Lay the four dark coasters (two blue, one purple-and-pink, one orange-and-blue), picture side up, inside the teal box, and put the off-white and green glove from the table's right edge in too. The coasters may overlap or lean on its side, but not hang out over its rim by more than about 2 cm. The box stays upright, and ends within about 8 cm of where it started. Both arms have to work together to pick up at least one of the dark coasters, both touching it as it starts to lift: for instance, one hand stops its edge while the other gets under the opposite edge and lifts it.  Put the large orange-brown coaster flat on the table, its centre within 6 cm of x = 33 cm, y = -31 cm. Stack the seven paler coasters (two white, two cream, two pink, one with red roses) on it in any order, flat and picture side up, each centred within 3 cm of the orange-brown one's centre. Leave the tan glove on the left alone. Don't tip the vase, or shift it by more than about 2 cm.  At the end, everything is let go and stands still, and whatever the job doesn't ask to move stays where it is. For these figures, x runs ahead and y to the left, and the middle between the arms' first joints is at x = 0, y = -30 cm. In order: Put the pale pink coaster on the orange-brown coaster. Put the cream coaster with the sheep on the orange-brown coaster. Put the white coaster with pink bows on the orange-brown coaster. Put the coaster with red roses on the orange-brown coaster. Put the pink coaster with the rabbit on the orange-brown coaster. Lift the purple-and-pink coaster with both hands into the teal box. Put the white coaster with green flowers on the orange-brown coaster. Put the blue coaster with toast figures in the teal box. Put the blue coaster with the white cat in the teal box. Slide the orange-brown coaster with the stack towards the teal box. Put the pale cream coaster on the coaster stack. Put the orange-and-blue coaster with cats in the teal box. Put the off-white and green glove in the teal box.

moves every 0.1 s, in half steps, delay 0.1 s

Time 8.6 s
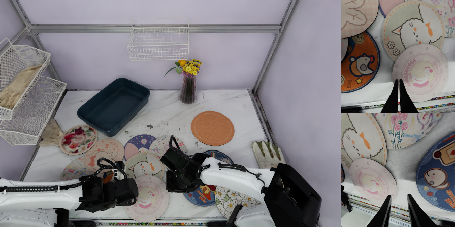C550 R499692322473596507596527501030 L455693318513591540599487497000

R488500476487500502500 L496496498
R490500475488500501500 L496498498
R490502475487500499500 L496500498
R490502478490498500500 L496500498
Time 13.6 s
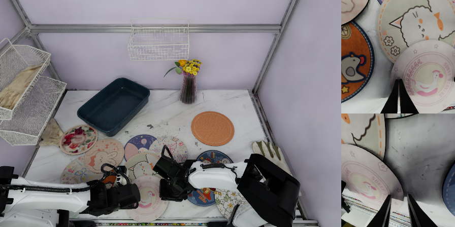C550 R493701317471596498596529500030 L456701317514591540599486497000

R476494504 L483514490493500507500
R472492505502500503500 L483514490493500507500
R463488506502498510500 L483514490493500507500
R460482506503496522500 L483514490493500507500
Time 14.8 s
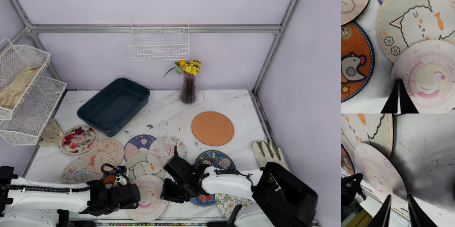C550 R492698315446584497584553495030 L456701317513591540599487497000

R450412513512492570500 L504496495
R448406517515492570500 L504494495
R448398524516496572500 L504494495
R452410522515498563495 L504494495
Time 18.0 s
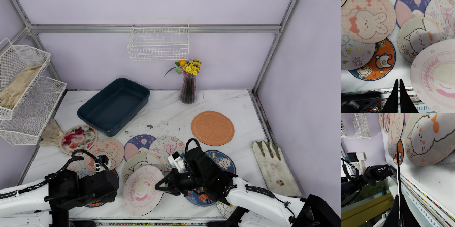C550 R484672317411545499545589499002 L443680317514591540599487496000

hold
hold
hold
hold
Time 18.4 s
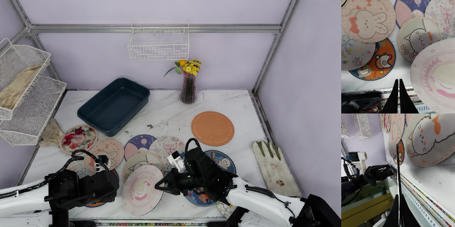C550 R484672317410544500544590499002 L443680317514591540599487496000

hold
R505496531500512500498 L508492529499500496500
R511492561498522501498 L513484557498500494500
R521490583500532503498 L522488577499504491500
R526492587500536503498 L536494582500512490500
R530496579498534501498 L540504579502516489500
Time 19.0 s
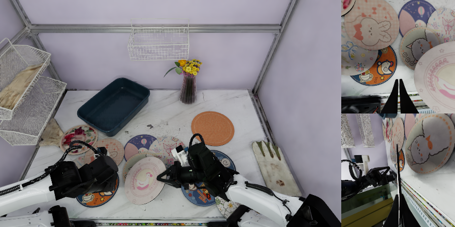C550 R487670327410542511542591495002 L443680328513591539599485503000

R535500578498536501498 L543514580502518486500
R542502581497538502498 L546520583503518483500
R542504578497538502498 L546522583503516483500
R547506577497538502498 L544534577506516484500
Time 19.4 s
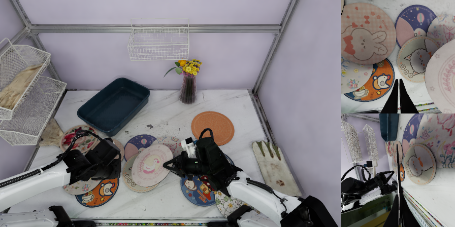C550 R493669339413541528539591489002 L445686339516592536598483501000

R550510575497538502498 L545542571507514483500
R551510574497538502498 L541548566509512482500
R556514573497538502498 L531536544507510485500
R559516574497538502498 L523520523505508489500
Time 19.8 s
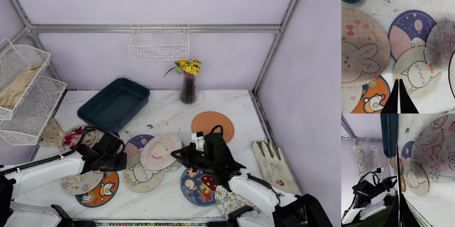C550 R501669350418539543535592483002 L448693349522591535597477497000

R560516573498538504498 L520502511506508491500
R562516571498538504498 L513502505504506495500
R566516571501536504498 L507506500
R569518571501538504498 L504508499
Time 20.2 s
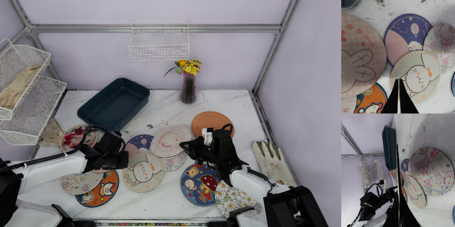C550 R511670361427537557530593478002 L450692351526589538597475495000

R550514551500528503498 L503508498
R549512549501526504498 L502508496
R555512552501528504498 L500506497
R572518565501534504498 L500504497
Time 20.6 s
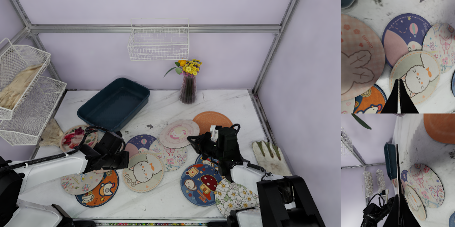C550 R519672369434536566526593475002 L451693350526589537596474494000

R554512550501528504498
R554508550503528505498
R559506554506528505498
R575514562503534505498
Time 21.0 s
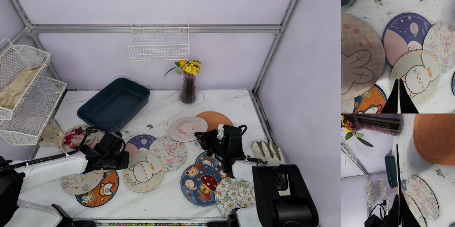C550 R527675376442534574521594473002 L451693350526589537596474494000

R560512548503526505498
R560510544502524503498
R567514544502524503498
R579524550502528503498
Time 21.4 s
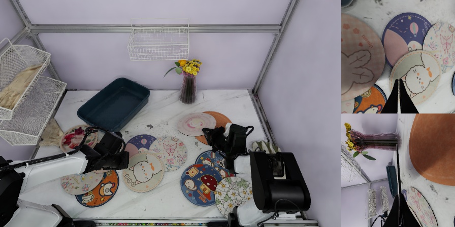C550 R537677383451533581517595472002 L451693350526589537596474494000

R561522535500522503498
R561526528500522503498
R566528525501522502498
R583540528501526502498
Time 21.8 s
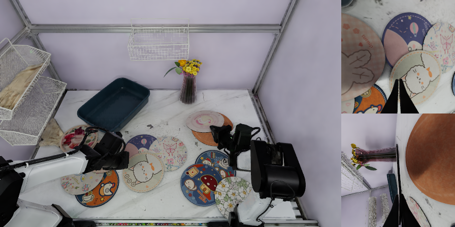C550 R547680388460532586514595471002 L451693350526589537596474494000

R564536519498520501498
R537536511500514503498
R513536508501508502498
R508542504501506502498
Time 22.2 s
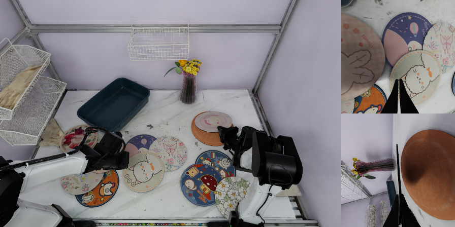C550 R555686391466532588511595470002 L451693350526589537596474494000

R506540501500506503498
R506518501501506502514
R506506501501506502512
R505518497483506497515
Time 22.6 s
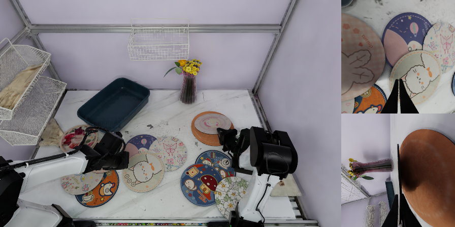C550 R555689391466531589512595472014 L451693350526589537596474494000

R507538493467506491505
R503550491456504486509
R500560486451500483506
R506566457456500486500
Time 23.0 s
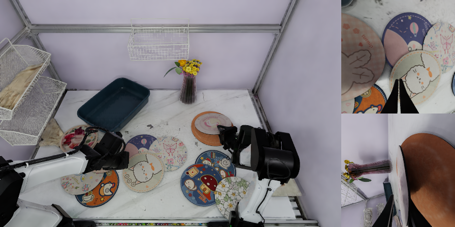C550 R555690393468541585516591462024 L451693350526589537596474494000

R515564431463502492500
R519554419472504495500
R520546420477504499500
R513550418473504504500
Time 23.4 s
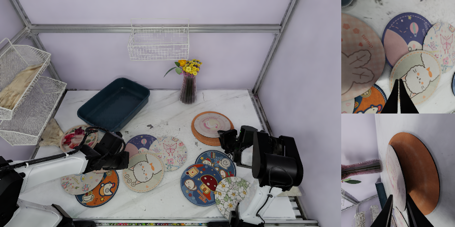C550 R558695385470552580519586452024 L451693350526589537596474494000

R504554412467502508500
R497548426470500509500
R496518449481500504500
R498494470490500502500
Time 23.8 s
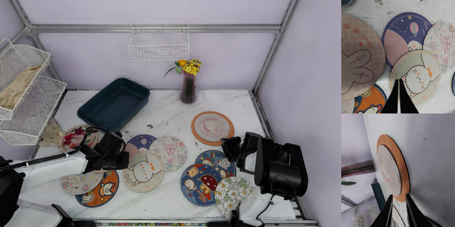C550 R559698377470557576517582445024 L450693350526589537596474494000

R501480477496500501500
R500492478494502502500
R501500480491502501500
R499504481491502501500
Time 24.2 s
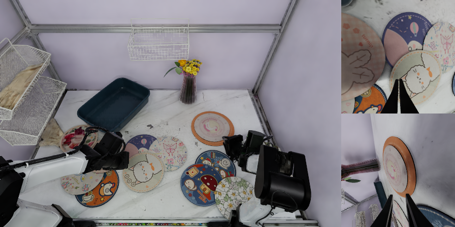C550 R560691377470555578518584448024 L450694350526589537596474494000

R501500484492502503500
R504498488494502502500
R504498488494502502500
R503498491
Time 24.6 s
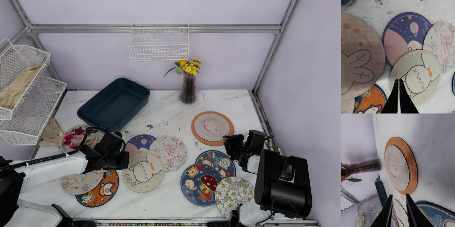C550 R560689377471554579518584449024 L450694350526589537596474494000

R501496492496502501500
R503498493
R503504491
R502508489494502502500
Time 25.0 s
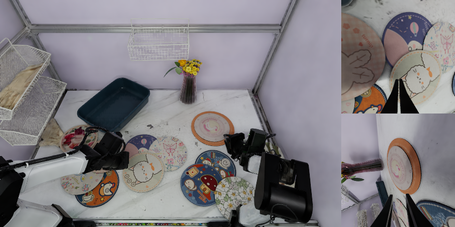C550 R560686377471553580519585450024 L450694350526589537596474494000

R502512489494502502500
R500512490494502502500
R500514490492502503500
R500514490492502503500
R500514490494502502500
